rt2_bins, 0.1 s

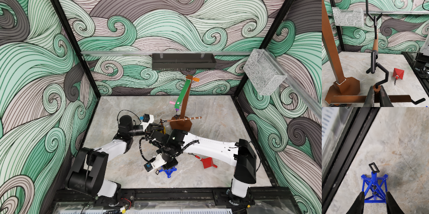R 123 59 125, -13 22 -97, 86 51 0, 32. L 281 64 229, 13 -99 -1, -99 -13 0, 10. Camera -135 75 876, 65 -1 -76, -1 -100 1

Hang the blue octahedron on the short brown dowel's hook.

0 128 128 128 128 128 128 166 128 128 128 128 128 128 255
